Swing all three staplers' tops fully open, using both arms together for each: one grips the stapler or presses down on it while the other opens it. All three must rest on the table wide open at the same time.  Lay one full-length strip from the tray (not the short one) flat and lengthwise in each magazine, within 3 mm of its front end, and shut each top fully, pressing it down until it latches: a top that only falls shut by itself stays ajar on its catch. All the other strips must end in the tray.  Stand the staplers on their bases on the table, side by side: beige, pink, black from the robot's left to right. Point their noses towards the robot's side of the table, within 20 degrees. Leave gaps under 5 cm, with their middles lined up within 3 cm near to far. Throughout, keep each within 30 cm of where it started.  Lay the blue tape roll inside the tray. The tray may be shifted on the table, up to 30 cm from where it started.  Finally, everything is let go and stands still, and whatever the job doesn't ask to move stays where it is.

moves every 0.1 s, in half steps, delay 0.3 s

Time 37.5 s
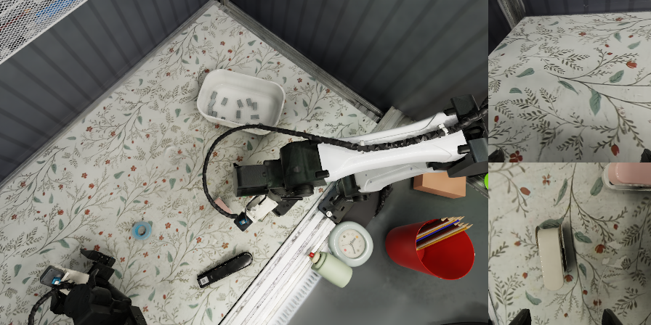C575 R517666271489599491429498570044 L394675228416540536545516588096

R512490484490492501500
R512490484490494501500
R512492484490494501500
R511492485492494500500
R508496490494496500500
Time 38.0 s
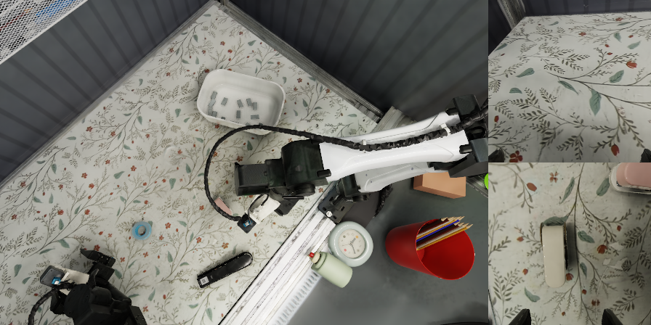C575 R518665271489599490425498566044 L394675228416540536545516588096

R503498494
hold
hold
hold
hold
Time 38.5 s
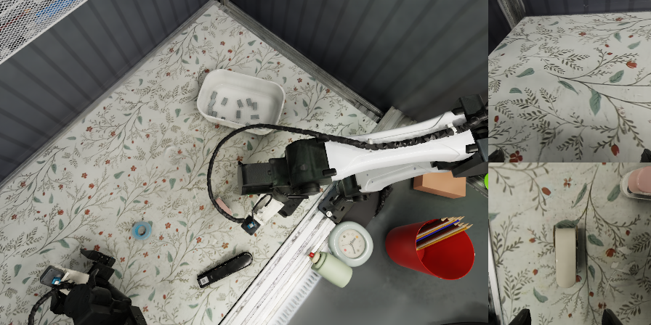C575 R520664269489598486424501564044 L394675228416540536545516588096

R496530496
R493558490500498500500
R492560491
R481560488
R472560487500500506500
R477564489
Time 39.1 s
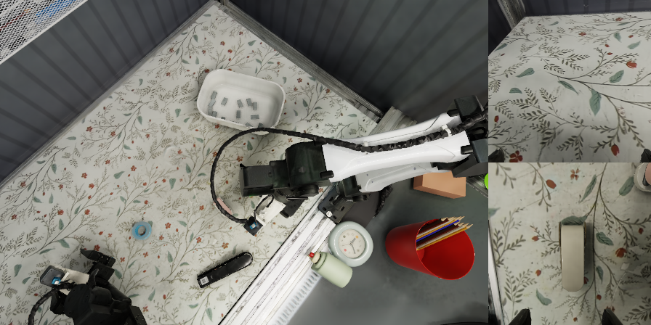C575 R522671269493599486423503564044 L394675228416540536545516588096

R478558490
R478542493500502508500
R476530495500502508500
R480518496500502506500
R483512496
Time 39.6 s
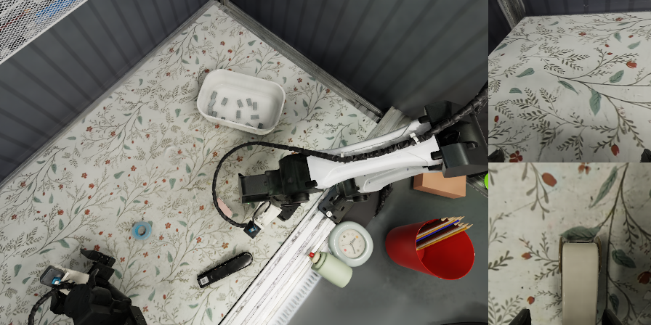C575 R521681268493599486422503563044 L394675228416540536545516588096

R489508497
R492506497
R493506498500502500495
R493506498500502500495
R496506498500502500495
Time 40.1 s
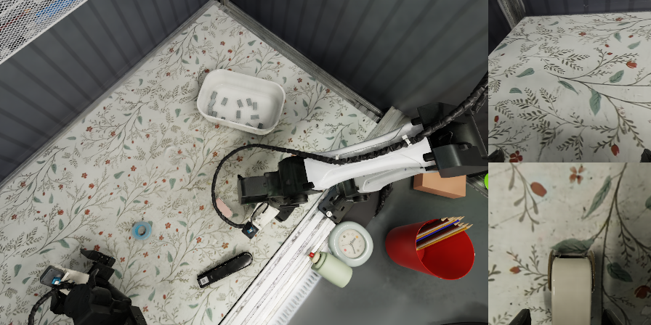C575 R520683267490598485422502563044 L394675228416540536545516588096

R496504498501502501490
R499502499501502501495
R500502500500500500490
R501502501501500499490
R503502503501500499490
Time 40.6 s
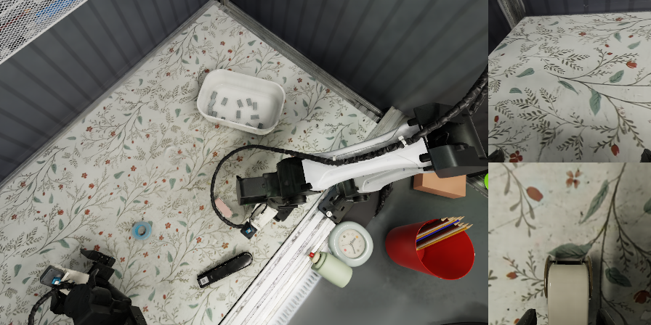C575 R519683267489598485423501564034 L394675228416540536545516588096

R503500503501500499490
R501500504501500499490
R501500504501500499490
R500500503501500499495
R501500501501500499495
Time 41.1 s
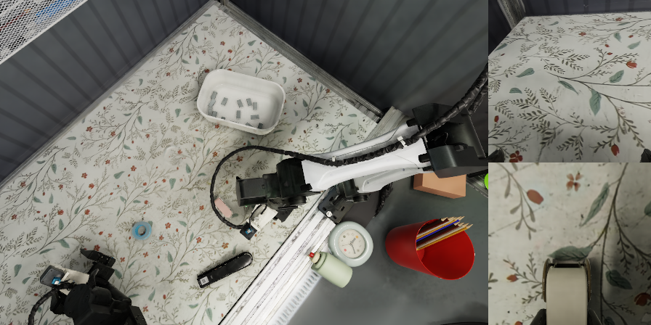C575 R519684267490598485423502564021 L394675228416540536545516588096

R501478501501500499495
R500456503500500500505
R497426503
R493404501
R494408500
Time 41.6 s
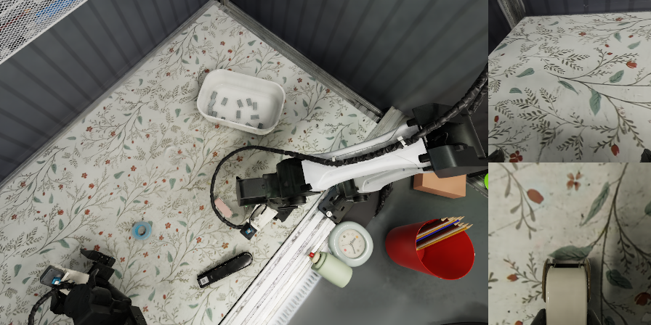C575 R520683267492599486423503564021 L394675228416540536545516588096

R503428500
R508458500
R508474500
R501478499
R496478498
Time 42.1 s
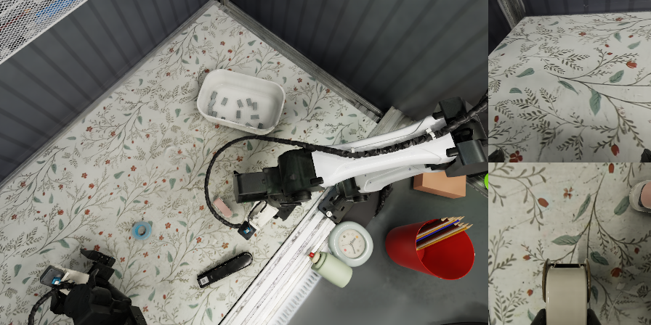C575 R518671267490598486423502564021 L394675228416540536545516588096

R492478497500500508500
R490478498500500508500
R489480499500500508500
R492488500
R497496500
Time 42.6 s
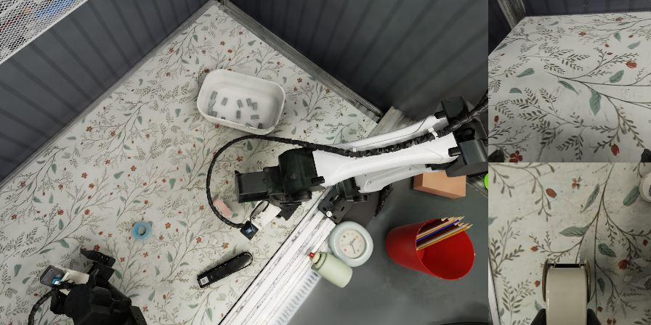C575 R520670267492599486423503564021 L394675228416540536545516588096

hold
hold
R488500495500516497500
R474500492502532496500
R464500487500544494500
R461506487502550493500
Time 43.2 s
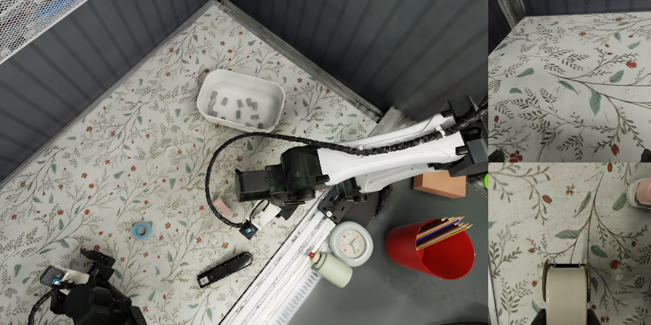C575 R518668267489598486423501564021 L394675228416540536545516588096

R460508488502554493500
R457508488502556493500
R454506488500558494500
R457508488502560496500
R457508488502560496500
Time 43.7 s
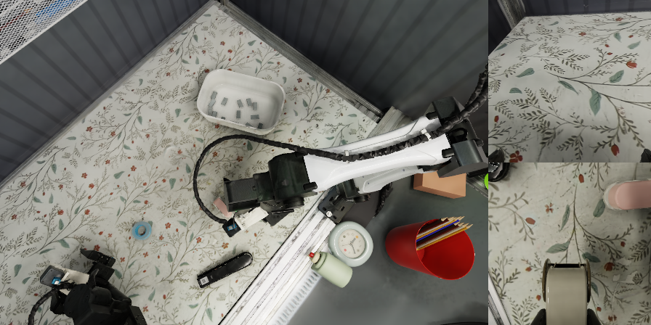C575 R512667265490599490444502583021 L394675228416540536545516588096

R458508486502558496500
R457508488503558497500
R460510488503558497500
R461510489503558497500
R462510491503558497500
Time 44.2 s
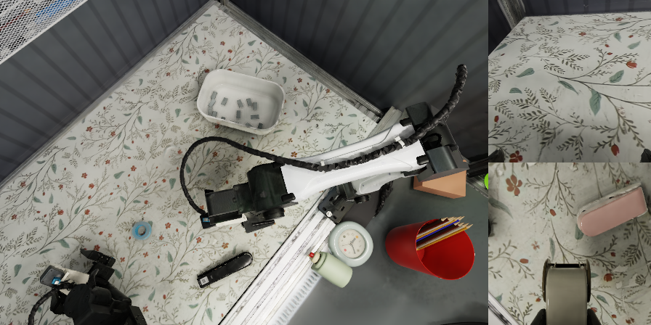C575 R504667262489599494472503596021 L394675228416540536545516588096

R462510491503558497500
R464512490503558497500
R464512490503558497500
R465512491504560499500
R464512492504560499500
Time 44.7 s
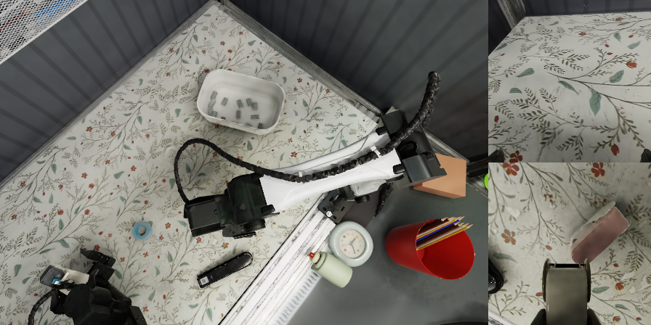C575 R495666259488599499509502600021 L394675228416540536545516588096

R464512492506558500500
R464514492506558500500
R465514494506558500500
R465514494506558503500
R465514494506558503500
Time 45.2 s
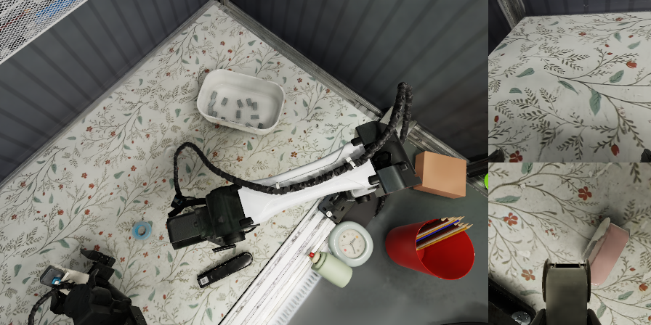C575 R488666257487599503539503592021 L394675228416540536545516588096

R469526496506552500500
R473536497506546500500
R486558502507532499500
R493566504507520499500
R496566504507512499500
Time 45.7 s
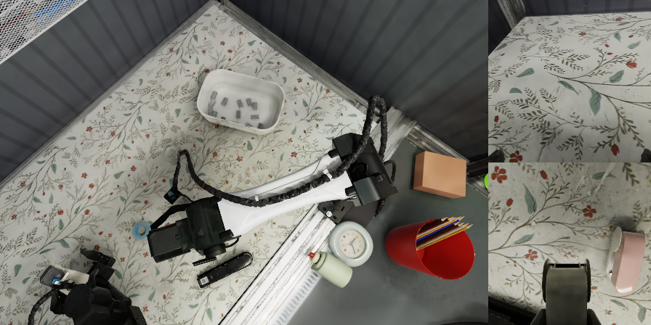C575 R480666254485599507566504575021 L394675228416540536545516588096

R498566504506506497500
R498562504506504497500
R498558504506502497500
R501552504506502497500
R501546504506502497500
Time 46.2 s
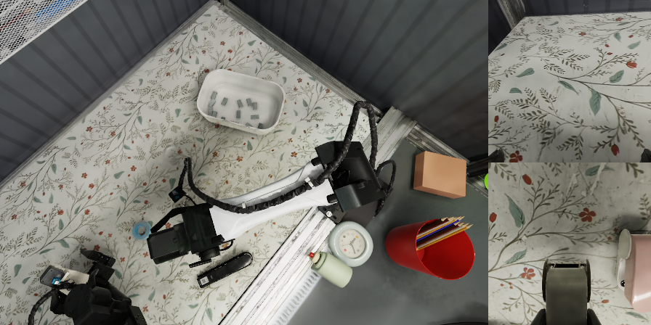C575 R479674254487599509574503567021 L394675228416540536545516588096

R504544504506500497500
R504546504506500497500
R505546506507500496500
R505544506507500496500
R505542506507500496500
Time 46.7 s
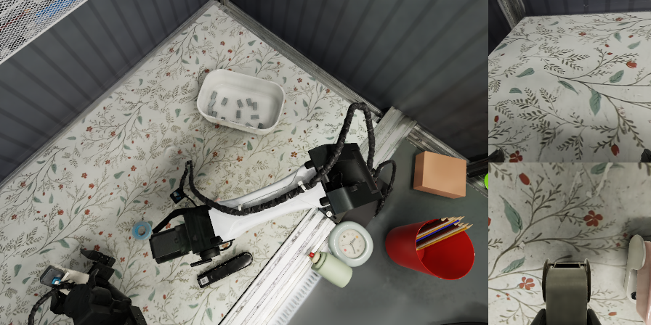C575 R479678254486599509574504567021 L394675228416540536545516588096

R507540507507500496500
R507536507507500496500
R508534506507500496500
R510532508507500496500
R510532508507500496500
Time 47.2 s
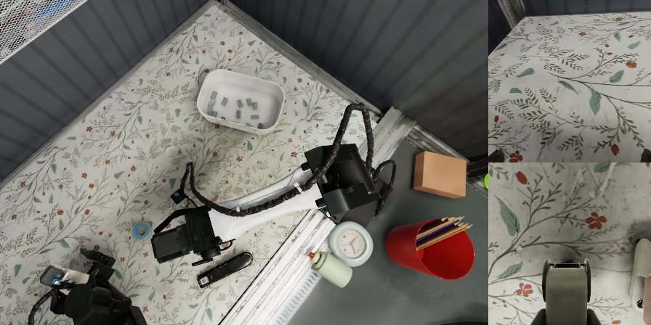C575 R478680254486599509574505567021 L394675228416540536545516588096

R508526506506500495500
R503516503
R500504503
hold
hold
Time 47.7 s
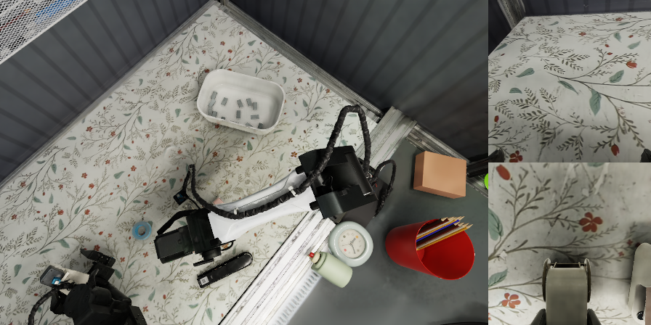C575 R480683254488599512574501567021 L394675228416540536545516588096

hold
hold
R501502501500500500521
R501502501500500500521
R501502501500500500514
hold
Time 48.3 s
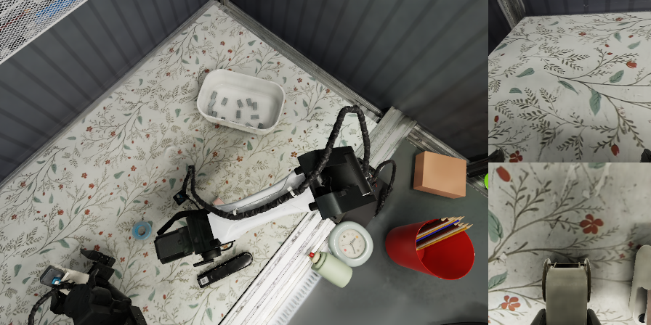C575 R479684255488599512574501567027 L394675228416540536545516588096

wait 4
R500484500
R500470500
R499448499
R496428498
R493422498
R497426500
R509436489498484504506
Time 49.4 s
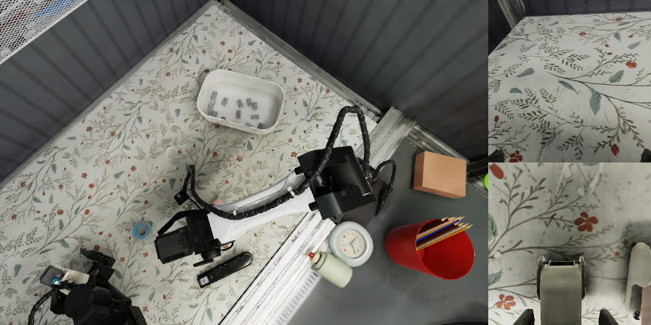C575 R480682255489599512574500567040 L394675228416540536545516588096

R517440480498468504506
R520442468497454506500
R526448460498446504500
R530458459497442503500
R530462459497442503500
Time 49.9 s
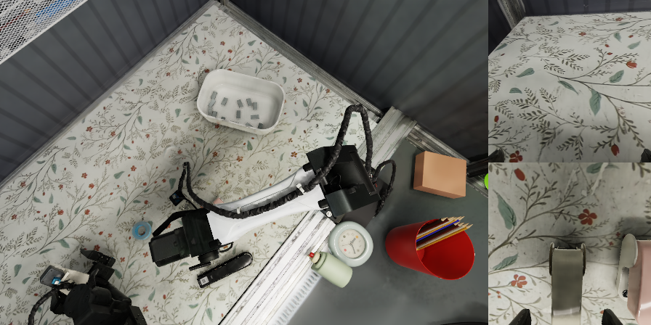C575 R480676254488599512570500572044 L394675228416540536545516588096

R529462460497440503500
R526458457494440503500
R526458455493440504500
R526460455491440502500
R528462453491438502500
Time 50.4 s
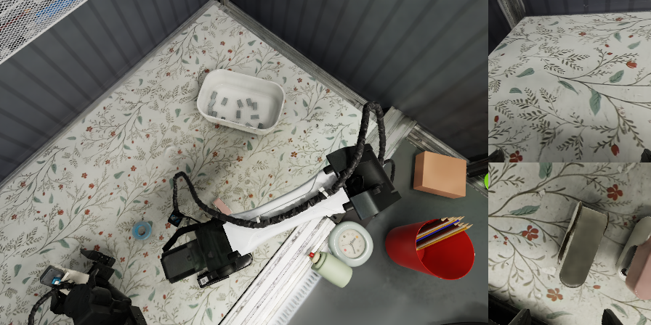C575 R486672248486599510543497590044 L394675228416540536545516588096

R527460452491438502500
R529460452491438502500
R529460452491438502500
R531462453491440502500
R529464458491444502500
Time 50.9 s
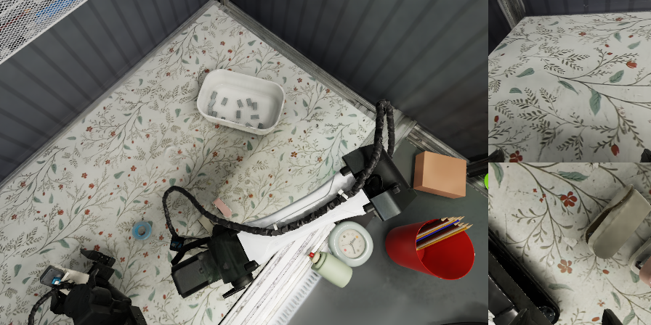C575 R490669242485599504510497599044 L394675228416540536545516588096

R527468465491454502500
R523468469491460502500
R521468473491466502500
R520468471490468501500
R520468471490468501500
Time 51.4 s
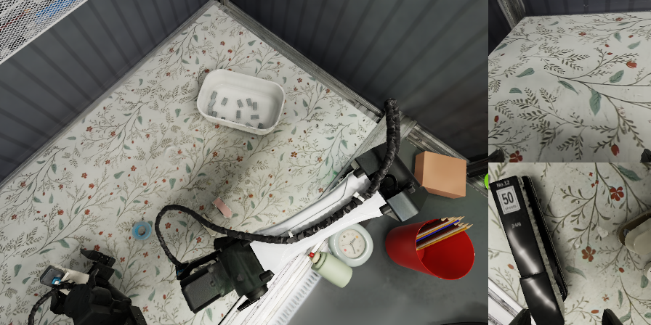C575 R494667235484599499477498597044 L394675228416540536545516588096

R521468473490470501500
R521466473491472502500
R517466477491478502500
R514468482491486502500
R509470486490490501500
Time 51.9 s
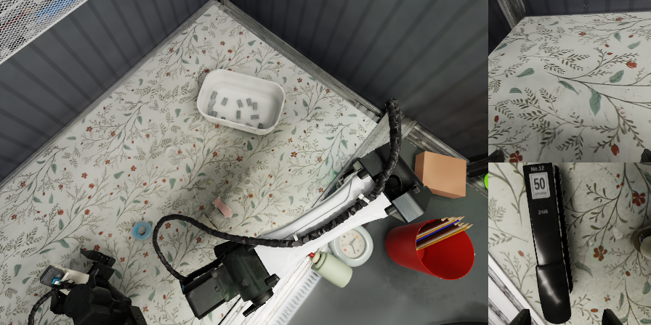C575 R496666233485599497464498593044 L394675228416540536545516588096

R509470486490492501500
R508470485489494502500
R506470486490494504500
R504472486490496504500
R502480490494496503500
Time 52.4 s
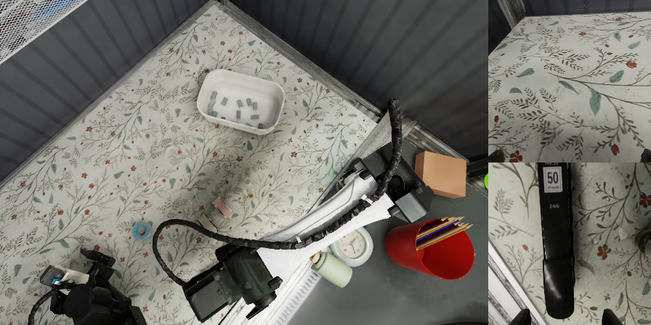C575 R497666232486599496459498591044 L394675228416540536545516588096

R500490492
R497496494
R496498496
hold
hold
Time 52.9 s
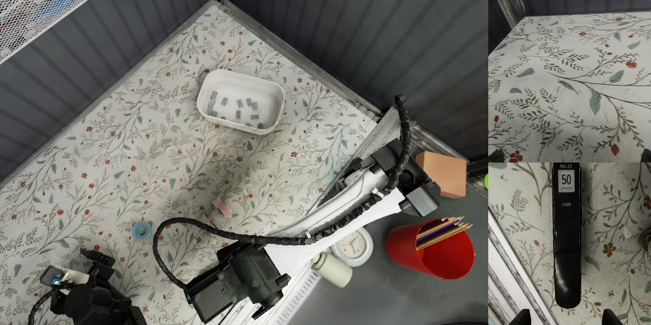C575 R498662231485599492457501590045 L394675228416540536545516588096

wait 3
R492532497
R483560493
R482564492
R488584495
R488588495
R490586498501498499500
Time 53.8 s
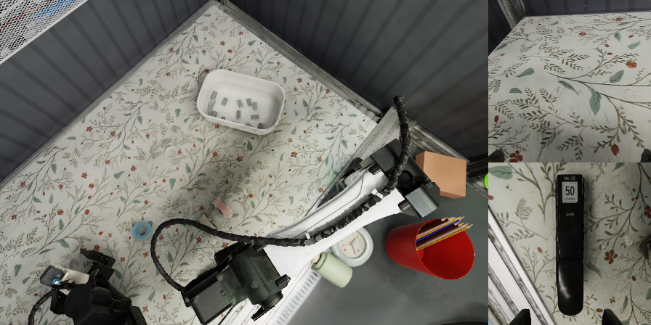C575 R496665229484598491456501590045 L394675228416540536545516588096

R492580500
R494564503
R494550503
R497538503
R500532506
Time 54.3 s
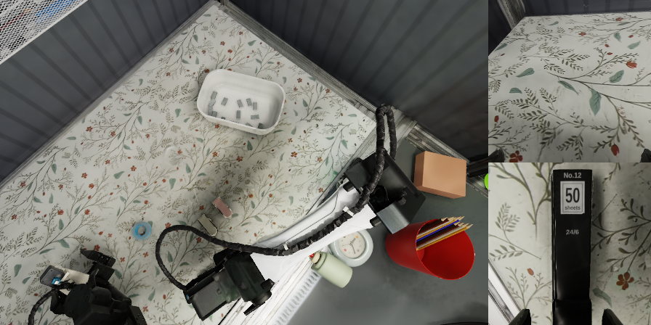C575 R495676228485598491456501590045 L394675228416540536545516588096

R505530509
R507530510
R508530512503502494495
R508530512503502494495
R507526510503502494490
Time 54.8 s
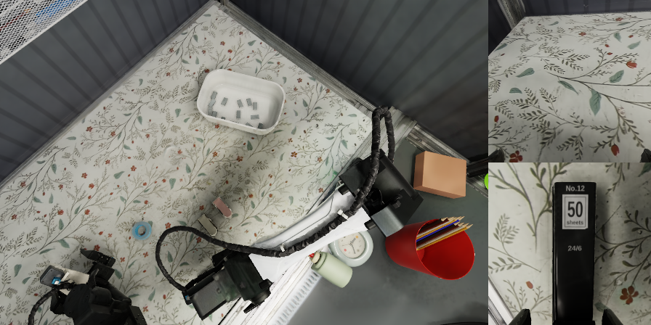C575 R493678227483598490455501589045 L394675228416540536545516588096

R504516504502500496490
R500504500500500500490
R500500500499500501490
R500498500500500500490
R500498500500500500490
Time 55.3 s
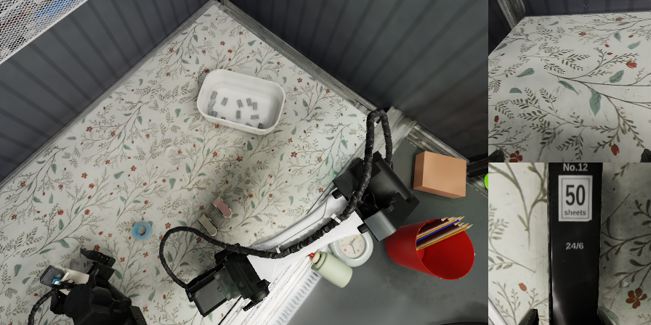C575 R495681228485599492455501589033 L394675228416540536545516588096

R500496500500500500490
R500496500500500500495
R500496500500500500495
R500474500500500500495
R501452501500500500505
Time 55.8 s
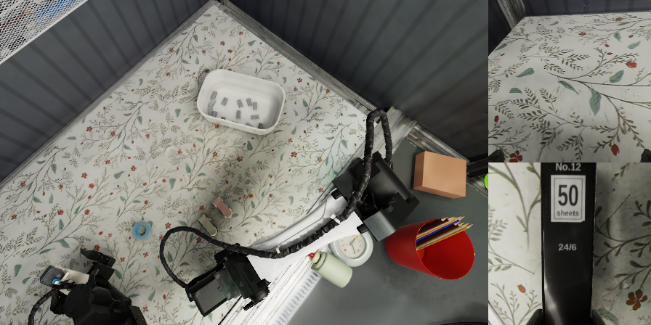C575 R495682228485598492455501589026 L394675228416540536545516588096

R501424501
R497398500
R493396495495500507500
R494402497494500508500
R500426500495500507500
